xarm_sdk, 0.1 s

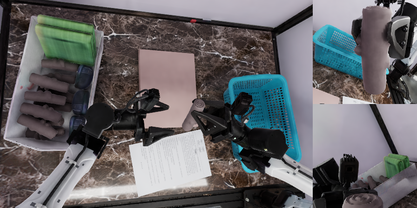R 339 -3 266, 45 88 14, 82 -34 -47, 35. L 315 62 207, 0 -100 0, -86 0 51, 79. Camera 289 202 702, 13 -22 -97, -2 -98 22
right.set_servo_cartesian([339.4, -2.5, 266.3, -72.9, -60.6, -41.8])
right.set_gripper_position(312)
left.set_servo_cartesian([315.0, 61.6, 207.5, 90.1, -59.3, -0.2])
left.set_gripper_position(700)

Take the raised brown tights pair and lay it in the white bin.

right.set_servo_cartesian([340.2, -3.5, 263.6, -74.0, -60.4, -41.4])
right.set_gripper_position(0)
left.set_servo_cartesian([313.8, 36.2, 213.5, 82.9, -58.6, -3.4])
left.set_gripper_position(704)
